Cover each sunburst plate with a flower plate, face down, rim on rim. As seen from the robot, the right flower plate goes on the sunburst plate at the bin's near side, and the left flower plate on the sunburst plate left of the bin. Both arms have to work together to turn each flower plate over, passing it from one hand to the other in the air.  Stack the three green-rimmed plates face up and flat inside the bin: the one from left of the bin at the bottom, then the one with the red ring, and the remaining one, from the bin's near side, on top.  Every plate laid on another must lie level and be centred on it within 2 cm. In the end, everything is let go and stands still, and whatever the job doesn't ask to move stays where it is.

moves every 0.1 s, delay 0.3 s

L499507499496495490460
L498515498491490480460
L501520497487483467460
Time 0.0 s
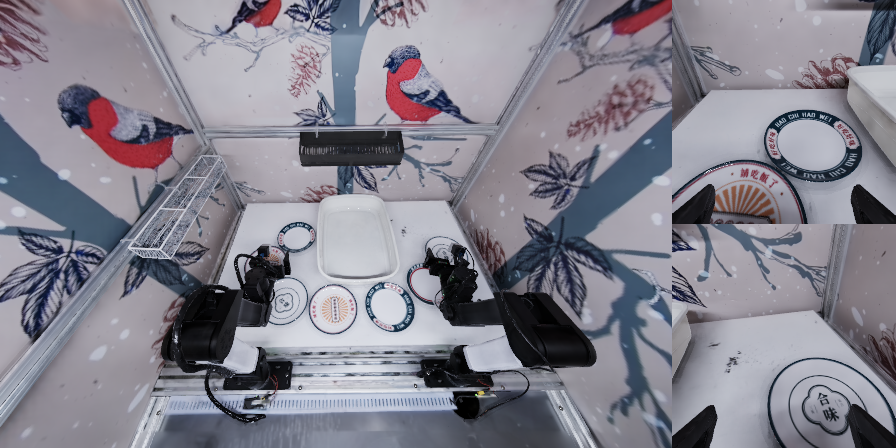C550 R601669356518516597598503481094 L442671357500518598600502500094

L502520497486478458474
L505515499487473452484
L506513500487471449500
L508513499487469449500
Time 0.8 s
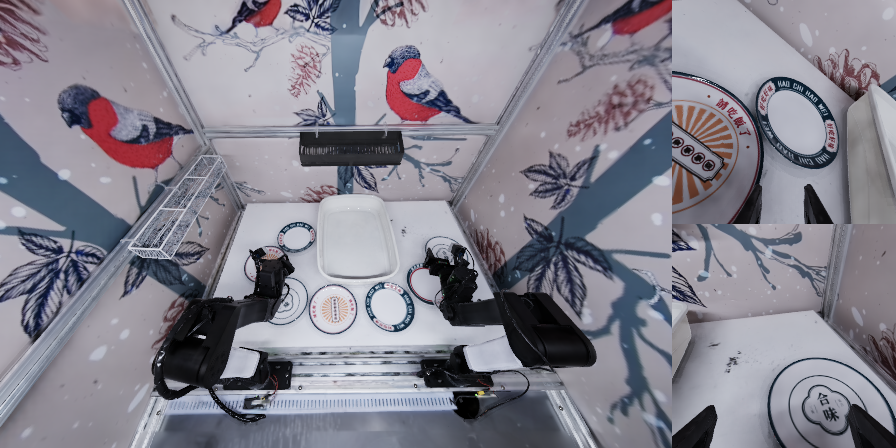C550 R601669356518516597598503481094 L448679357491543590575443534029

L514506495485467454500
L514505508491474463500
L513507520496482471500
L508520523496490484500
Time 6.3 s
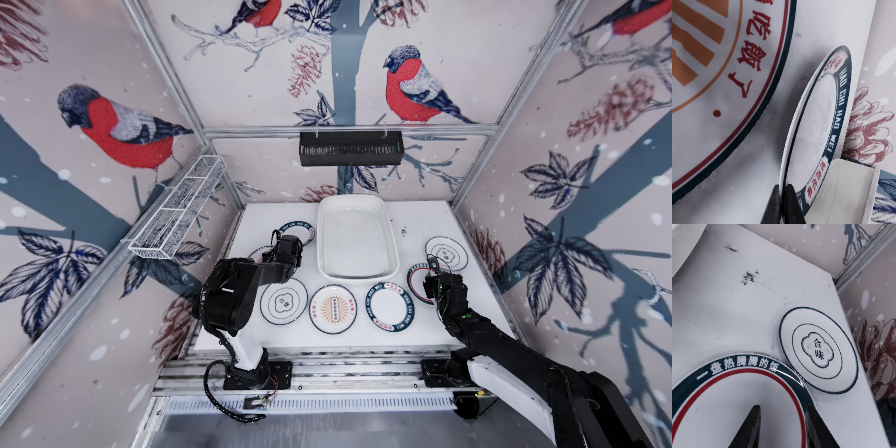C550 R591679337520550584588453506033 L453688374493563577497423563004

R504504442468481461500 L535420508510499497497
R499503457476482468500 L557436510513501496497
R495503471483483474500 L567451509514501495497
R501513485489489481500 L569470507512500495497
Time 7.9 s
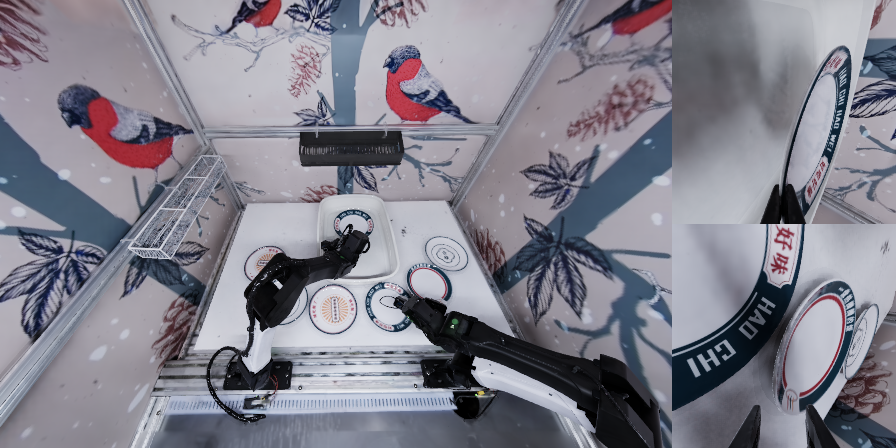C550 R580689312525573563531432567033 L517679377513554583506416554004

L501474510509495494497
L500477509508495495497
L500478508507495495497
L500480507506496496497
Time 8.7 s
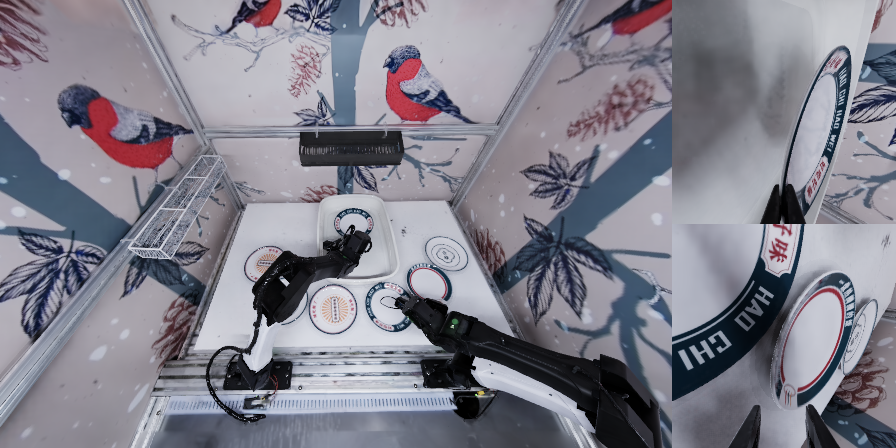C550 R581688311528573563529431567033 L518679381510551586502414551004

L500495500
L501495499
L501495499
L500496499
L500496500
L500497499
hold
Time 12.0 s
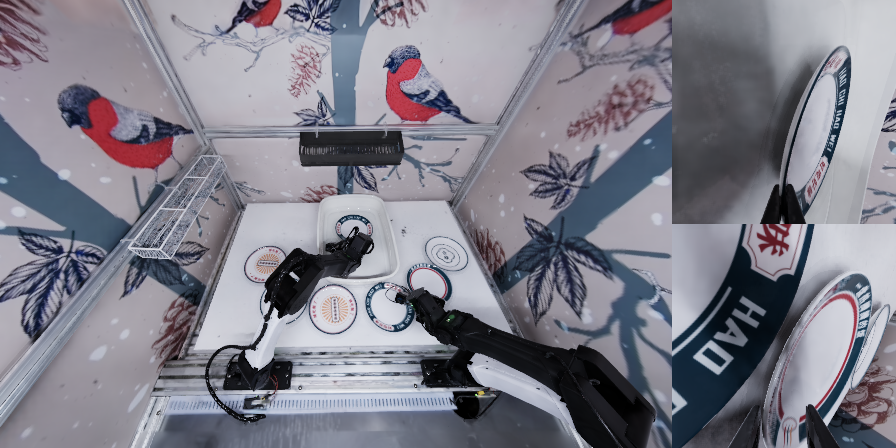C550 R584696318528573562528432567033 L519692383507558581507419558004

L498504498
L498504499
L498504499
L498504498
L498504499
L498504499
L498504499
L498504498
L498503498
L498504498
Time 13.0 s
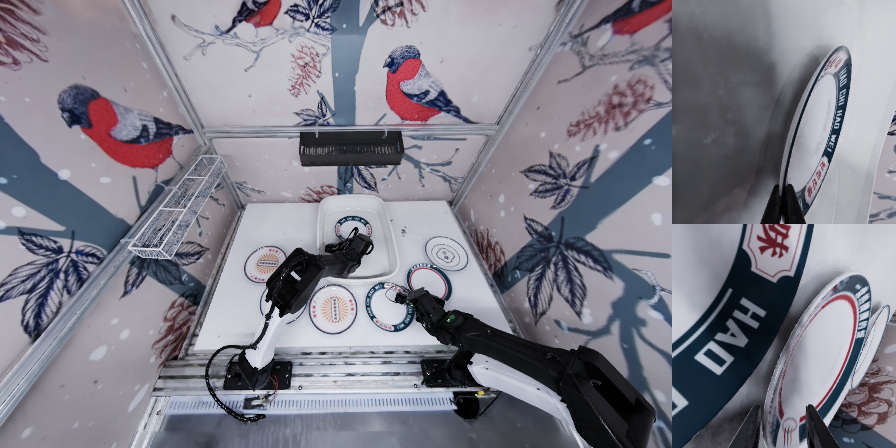C550 R584695318528573563529432567033 L519693383506558581507419558004

R501501500500501500468 L499498501499500501520
R501501500500501500468 L499493504499500501520
R502499500501501499488 L499489499499500501514
R503499499501501498495 L501483495
R507488499506503494495 L503477488
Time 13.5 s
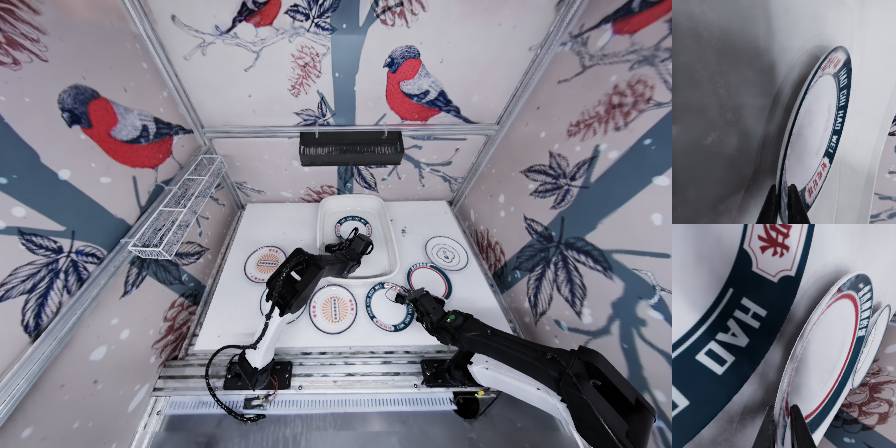C550 R584695318528573563529431567009 L518693383506559581507419558015

R510478499512505491495 L503470484
R507470502516506492495 L498460481501507506500
R504467504518507494500 L495453480501513513500
R499460513519508498500 L488448481501522522500
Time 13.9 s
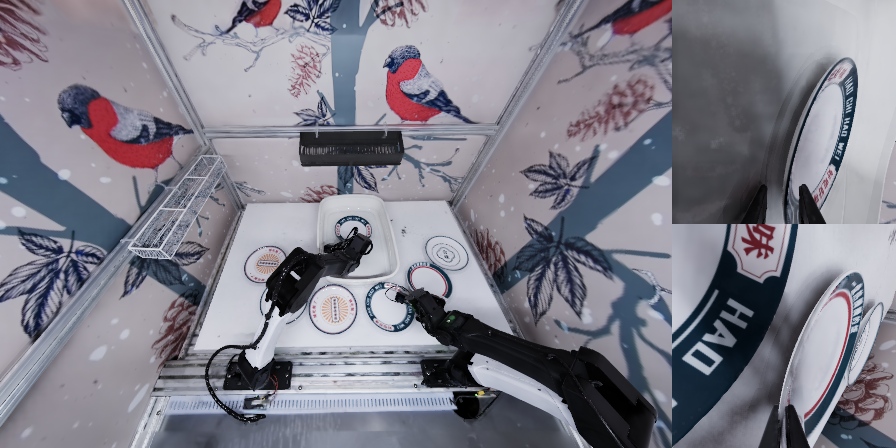C550 R585693319529570566529428563005 L516694382503561579508421561022

R493453522520509502500 L481449482500528529500
R485448531519508505497 L473452481499535537500
R480446535517506507497 L465454481499539542500
R476450537513502505497 L459454479499542545500
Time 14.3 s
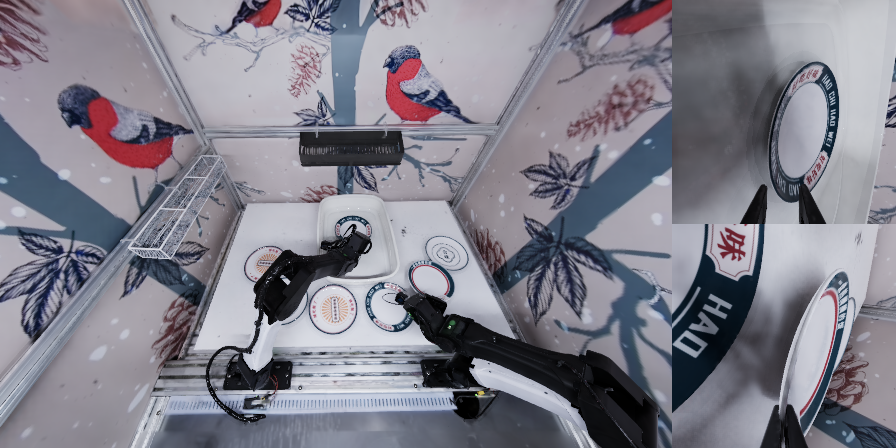C550 R584688318533562572527421555004 L513684377503561579525423559022

R474453539511498504497 L458454477499544546500
R466454544508491501497 L458453475500546546500
R458455548505485500497 L457455474500547546500
R446454555506479498497 L457456473501547546500
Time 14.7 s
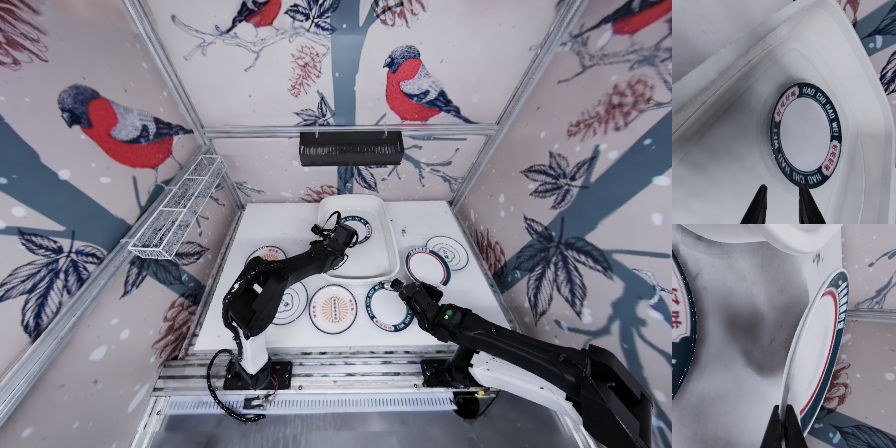C550 R578677326531556577533418547004 L501672374504564577568442545022

R437452561507476497497 L458457473502547546500
R432455564510476497497 L459458473503548545500
R430457566513478497497 L459459473503548545500
R429466566514481498497 L461459473505548544500
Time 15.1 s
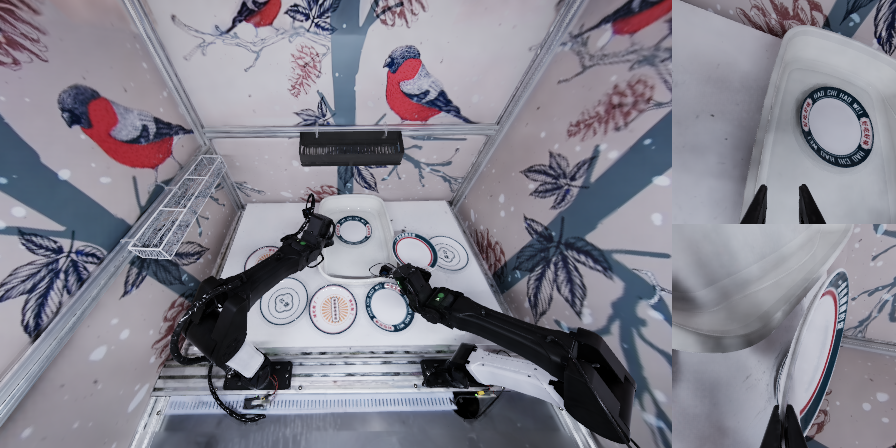C550 R567669339522556580524418552004 L484658369505565575597478512022

R427473565514482498497 L463458473506548544500
R425482563512481503497 L466454474508549543500
R424487560510479507497 L467450475510549542500
R435491554508481510497 L469445477513549542500
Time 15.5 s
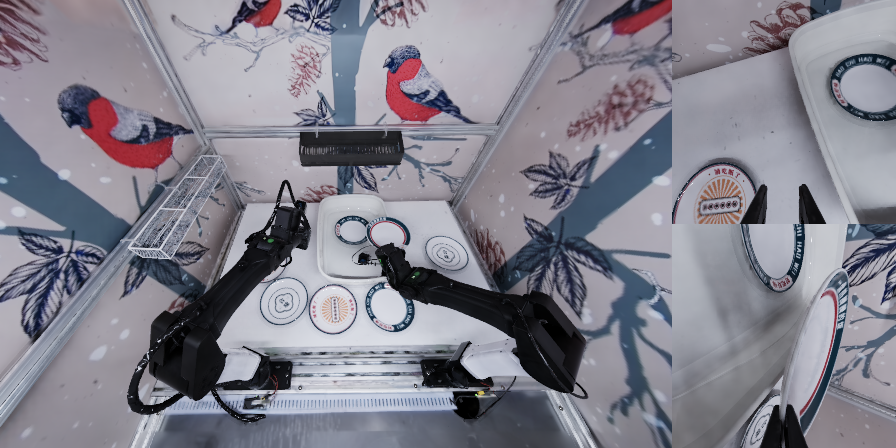C550 R548666356509554584506416554004 L467647363506567574595521475022

R446494550507484511497 L471443476515549542500
R466495544506491509497 L473443477516547541500
R479496541506497507497 L474444478517545539500
R485486531508499506497 L479447480516539535500
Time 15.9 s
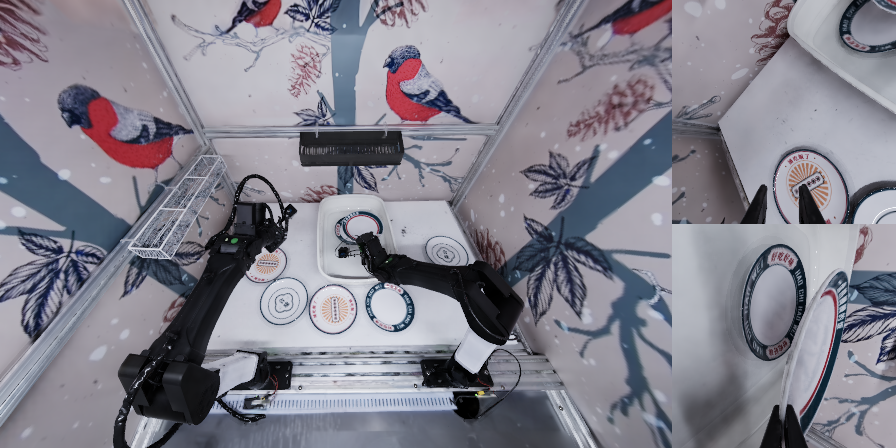C550 R529674370494556583495417556004 L450636357507566575563556445022

R486478524509499506497 L483451481516534531500
R487471518510499507497 L488453484515525524500
R487468518511499507497 L487455486514518518500
R488469518511500507497 L498463489511513511500
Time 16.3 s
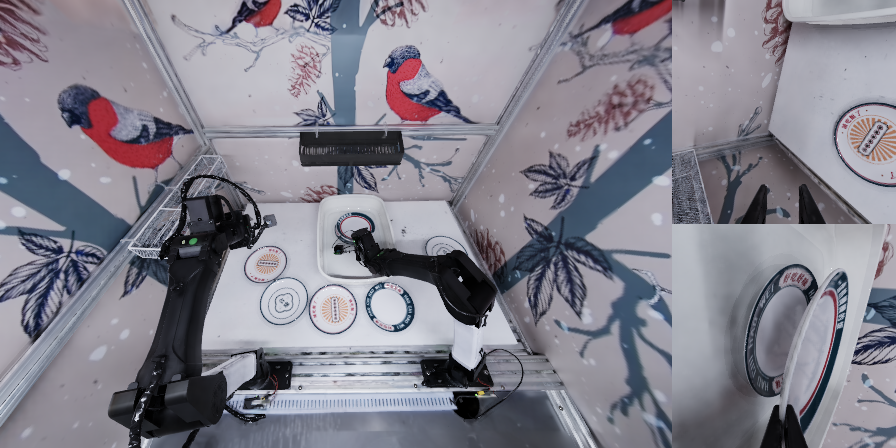C550 R525682377491559580494419559004 L434624353508561579519577439022

R488469518511500507497 L508472492509511506500
R489472516510500507497 L516481495507510502500
R493480511507500505497 L516484495506509500500
R497491506504500502497 L516484495506508499500
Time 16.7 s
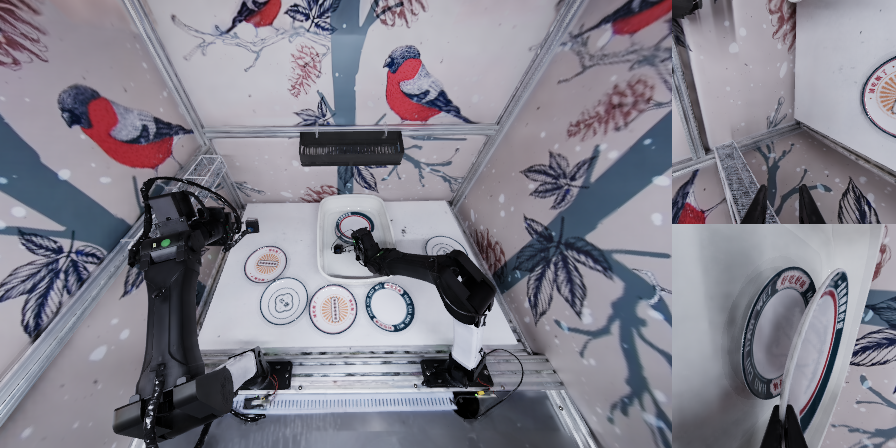C550 R524680378490558581494418557004 L424616350505556583498583444022

R499497502 L516484495506507499500
L513485495505506499500
L509487496504504499500
L505492499502502499500
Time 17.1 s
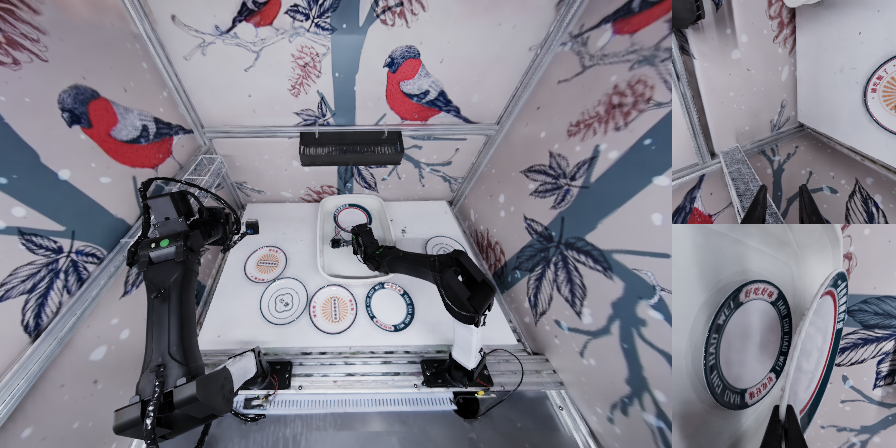C550 R521674381487551585498414552004 L426615350508555583494583445022

L502497501
hold
hold
hold
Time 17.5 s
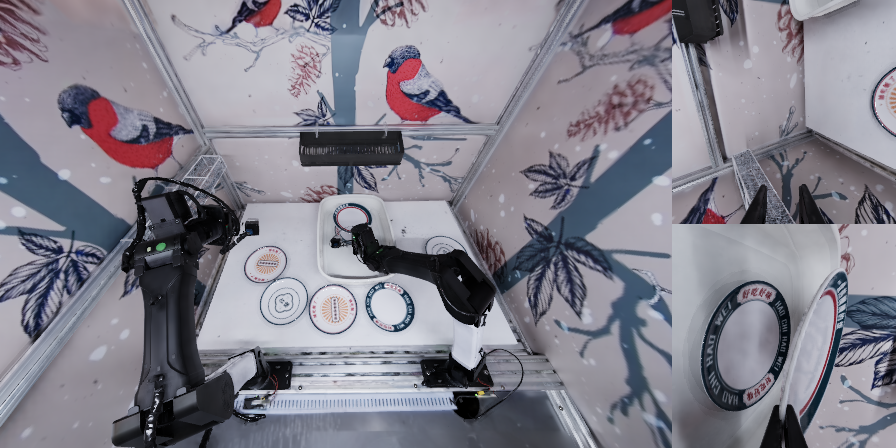C550 R521674382487551585498414551004 L428611349512552585493586449022

hold
R502514500498501499497
R503529501496502497497
R504541500494503495497
R506547500493503494497
R505536499494503496497
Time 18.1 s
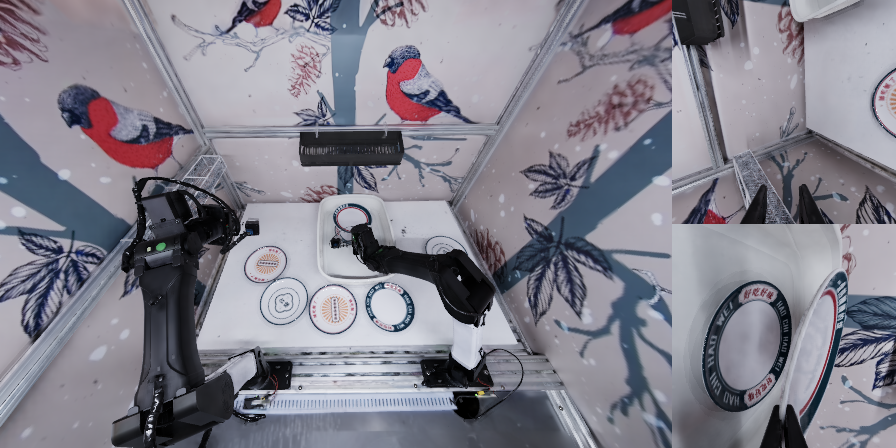C550 R521675382487551585498414552004 L429611349512551585493586449022

R504522500496503498497
R502509502
R502505502
R503504500
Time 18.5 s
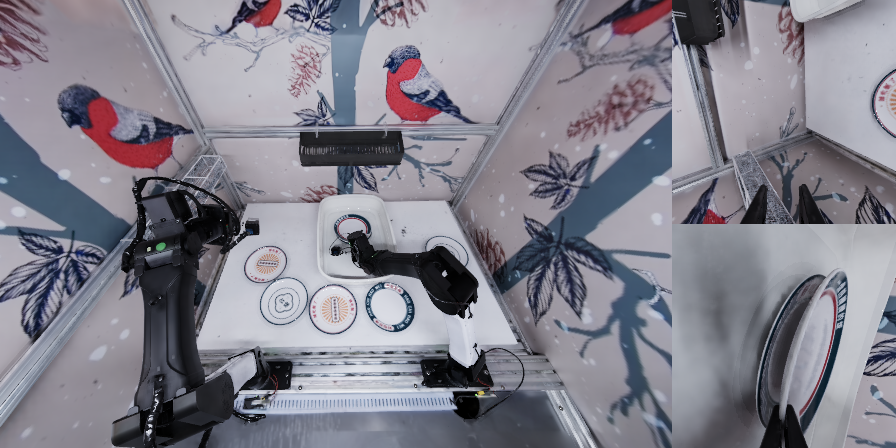C550 R522690381491559580492419558004 L429611349512551585493586449022

R504505499
R505504499
R504503499
R504503499
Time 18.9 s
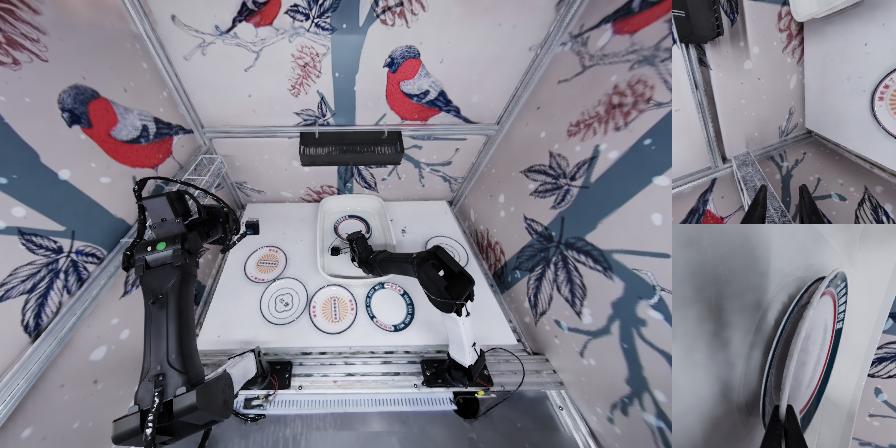C550 R522691382492559580493419558004 L428611349512552585493586449022

R504503499
R504503498
R503503498
R503504498
R502504498
R502504498
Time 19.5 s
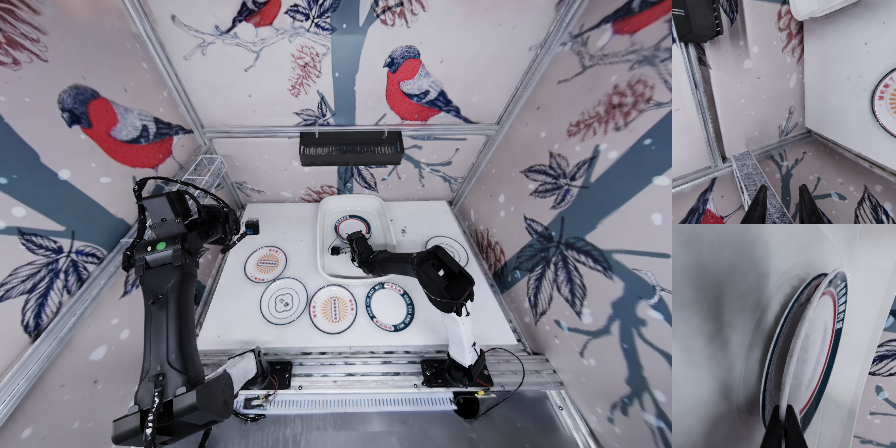C550 R522691382493559581494419558004 L428611349511552585493586449022

R502504498
R501503498
R501502499499499499514
R501500501499499499512
R501498495499499499509
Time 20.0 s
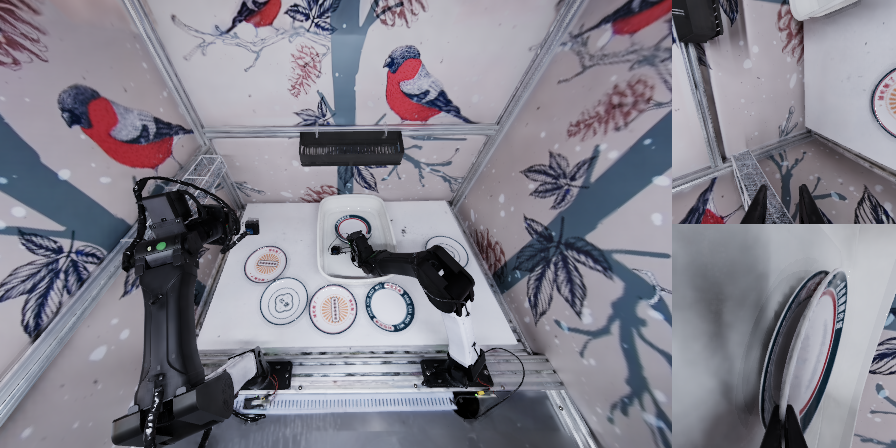C550 R522691382493559581495419558004 L428611349511552585493586449022

R501495489
R502492482
R503487477
R508484467493500497500
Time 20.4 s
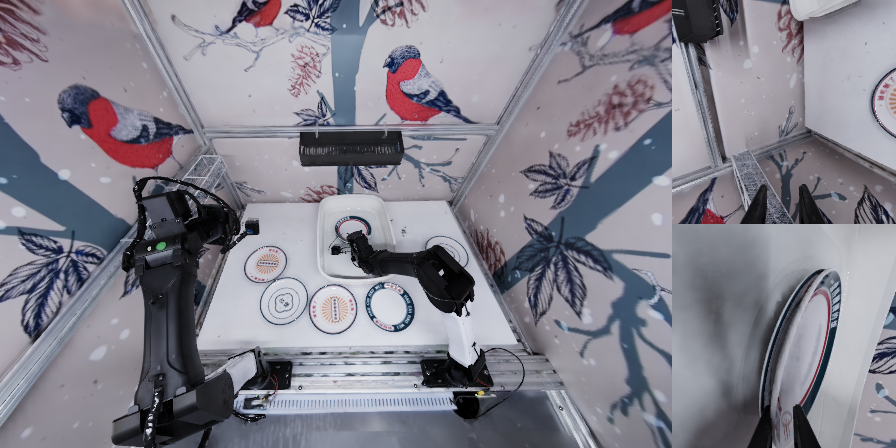C550 R523691382493558581495419558016 L428611349511552585493586449022

R509481460489500495500
R517471447484502494500
R526468435480504492500
R531463427483507493500
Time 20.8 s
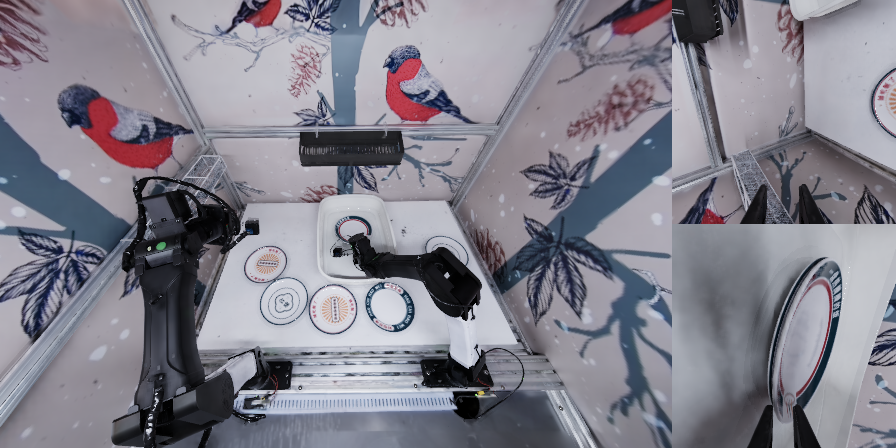C550 R525689378495559581495419559016 L428611349511552585493585449022

R532463423487510493500
R532472417491511494500
R533481415494512494500
R536495412495511494500
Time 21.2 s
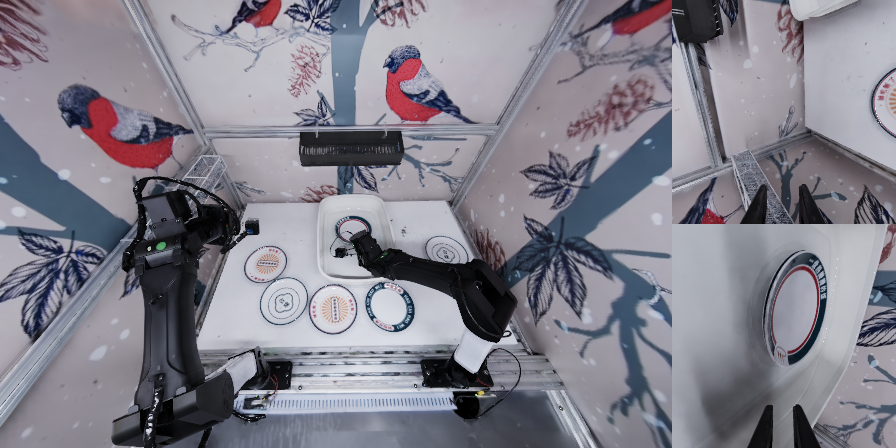C550 R528673364498565576499424565016 L428611349511552585493585449022

R538502412497511495500
R540513414498511495500
R541519416499511496500
R543526420499510496500
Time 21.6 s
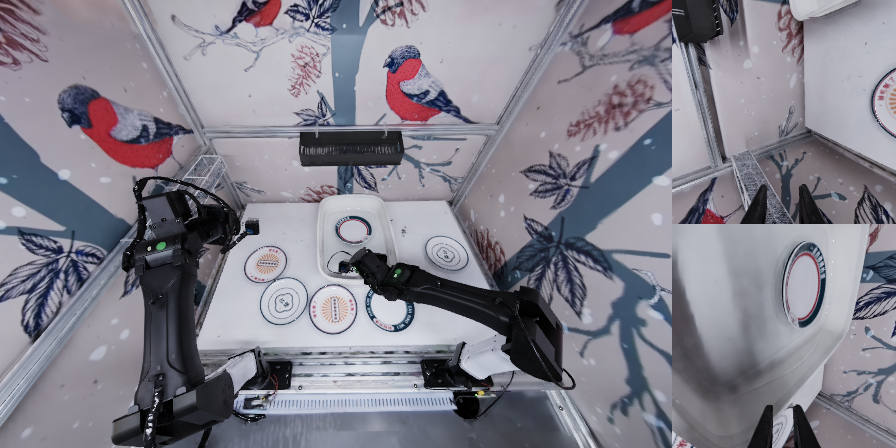C550 R532663340503566575505425566016 L428611349511552585493585449022

R544529422500508496500
R544530426500505497500
R542529430500503497500
R534531445500499498500
